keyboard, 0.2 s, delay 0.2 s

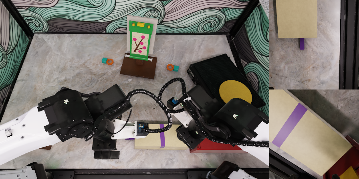R 173 566 135, -14 99 10, 79 5 62, 39. L -48 530 113, 29 96 -1, -2 -1 -100, 94. Camera 708, 1 88 47, 100 -1 0

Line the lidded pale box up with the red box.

R> d9 r4 s1 e5 l1 x5 L> d17 f17 w9
